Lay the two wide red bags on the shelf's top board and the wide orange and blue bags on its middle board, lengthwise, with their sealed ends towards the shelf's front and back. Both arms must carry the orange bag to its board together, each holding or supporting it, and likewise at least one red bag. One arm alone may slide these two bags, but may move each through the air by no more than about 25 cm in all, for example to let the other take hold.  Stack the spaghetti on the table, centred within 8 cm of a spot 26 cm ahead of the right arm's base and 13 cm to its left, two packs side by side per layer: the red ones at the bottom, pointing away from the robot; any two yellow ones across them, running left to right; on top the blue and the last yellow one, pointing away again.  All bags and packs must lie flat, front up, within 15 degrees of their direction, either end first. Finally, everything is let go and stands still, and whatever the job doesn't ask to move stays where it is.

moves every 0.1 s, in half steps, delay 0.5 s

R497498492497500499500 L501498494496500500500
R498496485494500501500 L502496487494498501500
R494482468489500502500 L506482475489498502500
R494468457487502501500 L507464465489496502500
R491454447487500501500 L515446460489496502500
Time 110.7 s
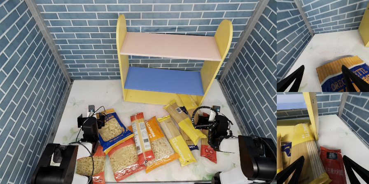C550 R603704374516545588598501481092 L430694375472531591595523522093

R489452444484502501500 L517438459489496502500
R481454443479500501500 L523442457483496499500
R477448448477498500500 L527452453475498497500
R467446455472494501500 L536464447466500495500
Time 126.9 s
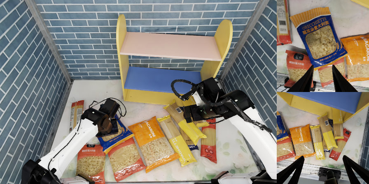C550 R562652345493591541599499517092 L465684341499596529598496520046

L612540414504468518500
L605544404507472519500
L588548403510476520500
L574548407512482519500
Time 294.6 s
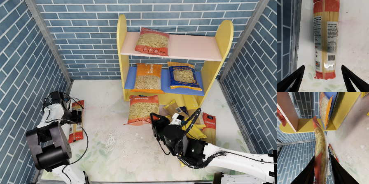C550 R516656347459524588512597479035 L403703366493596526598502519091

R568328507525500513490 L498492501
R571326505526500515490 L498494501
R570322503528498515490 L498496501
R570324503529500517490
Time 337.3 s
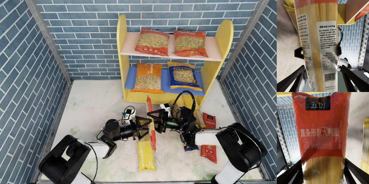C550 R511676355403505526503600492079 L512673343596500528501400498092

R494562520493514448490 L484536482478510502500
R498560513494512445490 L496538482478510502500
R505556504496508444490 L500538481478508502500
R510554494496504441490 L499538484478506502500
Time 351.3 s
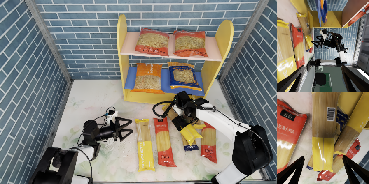C550 R562697359513596526586476546091 L491674343596501527500400503092

R497510507
R497510507
R498508504
R499502503
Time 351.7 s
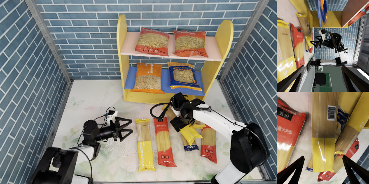C550 R562699359517595526585472544091 L491674343596501527500400503092

hold
hold
hold
R498506504501502502500
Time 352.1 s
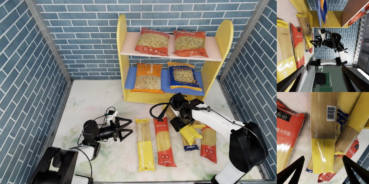C550 R562700360519595527585471543091 L491674343596501527500400503092

R499512510
R500526519504502502500
R504540526504502502500
R510556524
R516570518
R524574509494502499500
R525568506494500499500
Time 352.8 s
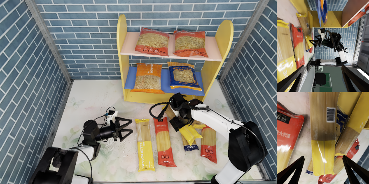C550 R562700361519594528586471542091 L491674343596501527500400503092

R521552499
R517542494494498499500
R514530492494498499500
R511524491494498499500
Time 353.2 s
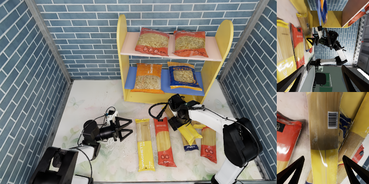C550 R561707365518594530587471541091 L491674343596501527500400503092

R511518488493498500492
R513516487493500500492
R514514484493500500484
R511512484493498500484
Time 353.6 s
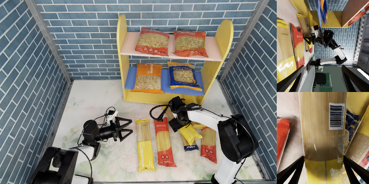C550 R563713367519594529587470540091 L491674343596501527500400503092

R508512483493498500484
R508512483493498500484
R508510483493498500492
R509510485493498500492
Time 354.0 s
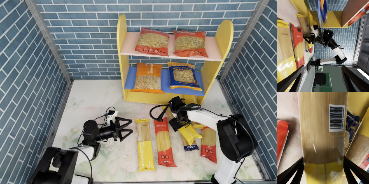C550 R563714367519594529587470540083 L491674343596501527500400503092

R511510484493498500492
R509510485493498500490
R509510485493500500490
R509510485493500497490
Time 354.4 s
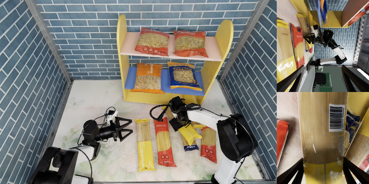C550 R563714367519594529587470540080 L491674343596501527500400503092

R509510485493500497490
R509510485493500497490
R513504475493500497490
R516500469492500498490
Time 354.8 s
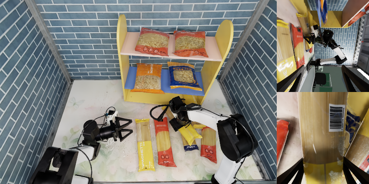C550 R563714367518594529587471540080 L491674343596501527500400503092

R524486452491500496490
R532472433488502496490
R540450416486502492490
R544428412486502492490
R531400436495502496490
R519380462507504500490
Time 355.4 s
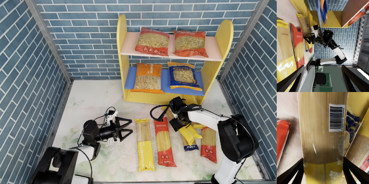C550 R563714367517594530587471541080 L491674343596501527500400503092

R491382496520510513490
R467386518527518525490
R429410556539528548490
R401432580551536567490
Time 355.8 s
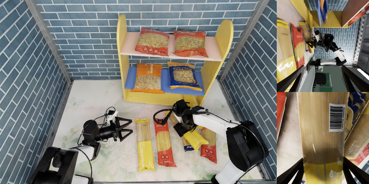C550 R568710355520596521586473544080 L491674343596501527500400503092

R379446594554540579490
R367450601558540589490
R367446592552538592490
R368438587549534594490
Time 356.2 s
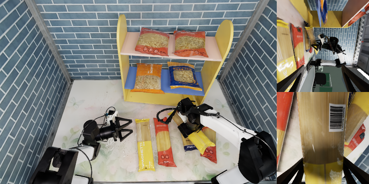C550 R569700350517596520588476540080 L491674343596501527500400503092

R367422582546530596490
R365406582544524597490
R367392573543520600490
R367380566542514601490
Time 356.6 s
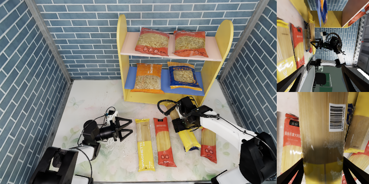C550 R558701356495595531598498520080 L491674343596501527500400503092

R370370552539510601490
R372358544537504602490
R376344535535498603490
R375334523535494605490
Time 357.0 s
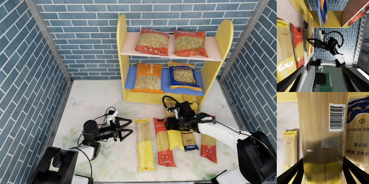C550 R546705360472587540595530503080 L491674343596501527500400503092

R379322509535486605490 L511498510503498501500
R383318490532478605490 L522498520503496501500
R399314478532474600490 L537498526
R412310472531472599490 L550494530503500501500
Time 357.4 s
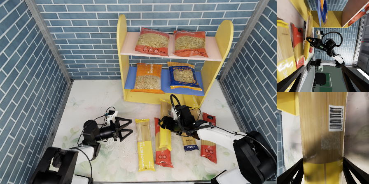C550 R536705360451574545581558492079 L491674343596501527500400503092

R423310459532468593490 L542490526
R432310448531466589490 L530490522
R444324443532466579490 L516492514
R454336441532466570490 L509494511
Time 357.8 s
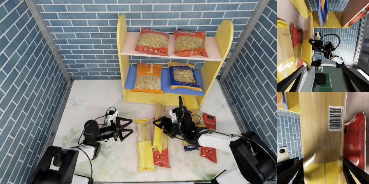C550 R525700357429555544556582487079 L492675344596502527501400504092

R462350453534472559490 L506492510
R467362466536476551490 L507492507
R471370480540482541490 L507492507
R475378490541486536490 L507492507
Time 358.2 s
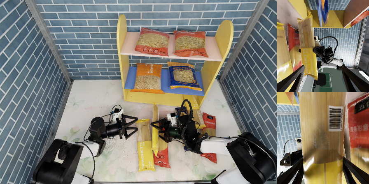C550 R519694349414534537529594482079 L498675346596502526501400504092

R478384495543488532490 L506492506
R479388497542490530490 L504496502
R479390497542490530490
R479392497541490529490
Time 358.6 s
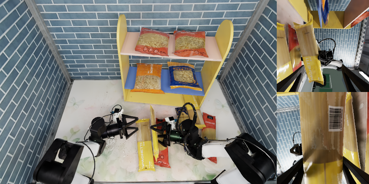C550 R516689342407522530516596478079 L498675347596502527501400504092

R482396497540490527490
R487404501539494525490
R491412508535498523490
R493420511532500520490
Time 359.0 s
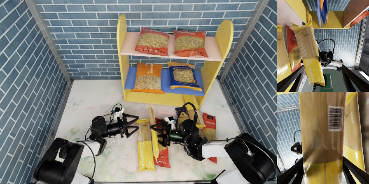C550 R516688342406519529513597479079 L499674348596502527501400502092

R495432510528502518490
R499448506522502512490
R500468504514502508490
R502484503508502505490
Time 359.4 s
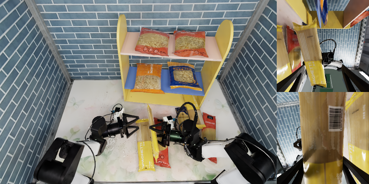C550 R514684340404514525510598484079 L499675348596502527501400502092

R500494504
hold
R499506503
R501508502
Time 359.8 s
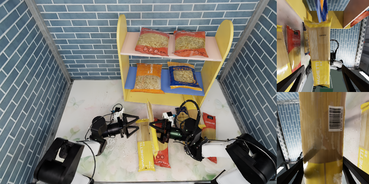C550 R513676341403505526503600494079 L499675348596502527501400502092

R502508503
R501508502 L507498503
R501508502 L511496507502498499500
R501508502 L530498514502496499500
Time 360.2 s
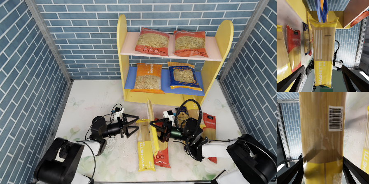C550 R513674341403502526501600498079 L499675348596502527501400502092

R501508502 L540498520503494498500
R500508500 L554496523503494498500
R500508500 L560494524504494500500
R500508500 L558492521503496498500
R500508500 L555494520
R501508502 L540500515502496499500
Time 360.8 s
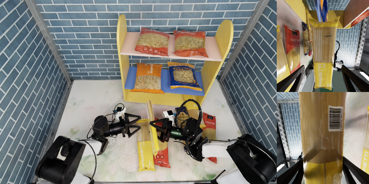C550 R513674341403502526501600498079 L502675348596502527501400502092

R500506500 L529498513502498499500
R500504500 L515496509
L507494507
L500496504500498500492
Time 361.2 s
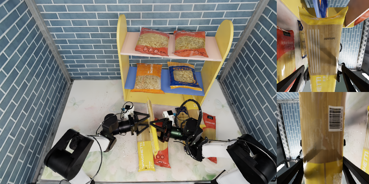C550 R513674341403502526501600498079 L513675351597501526501400501092

L498498501500498500492
L496498500500498500484
L494498499502498499484
R500504500 L494496499502500499484
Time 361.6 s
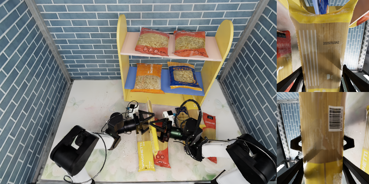C550 R513674341403502526501600497079 L518675352597501526501400501092

L493496500502500499484
L493496500502500499492
L494496499502500499492
L496496498502500499492
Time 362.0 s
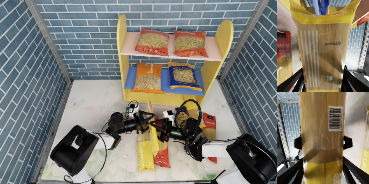C550 R513674341403502526501600498079 L518675352596502527501400501081

L496496498
L496496498
L496496498
L496496498
